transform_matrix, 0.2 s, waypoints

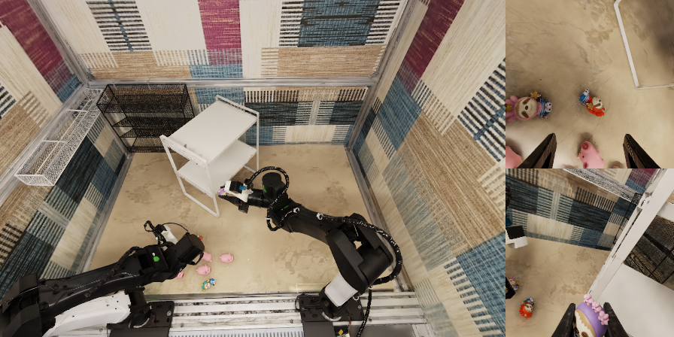R 315 34 238, 29 95 -11, 91 -24 33, 27. L 198 173 90, 65 2 -76, 53 -73 43, 62. Camera -117 -60 898, 63 -1 -78, -3 -100 -1
right matrix: -0.285 0.915 0.286 0.315 0.197 -0.236 0.951 0.034 0.938 0.328 -0.113 0.238; gripper: 0.027
left matrix: 0.547 0.532 0.646 0.198 0.685 -0.728 0.020 0.173 0.481 0.432 -0.763 0.090; gripper: 0.062

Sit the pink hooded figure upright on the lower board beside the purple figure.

right matrix: -0.272 0.956 0.105 0.334 0.180 -0.057 0.982 0.033 0.945 0.286 -0.157 0.210; gripper: 0.020
left matrix: 0.500 0.572 0.650 0.190 0.589 -0.775 0.229 0.193 0.635 0.269 -0.725 0.079; gripper: 0.064
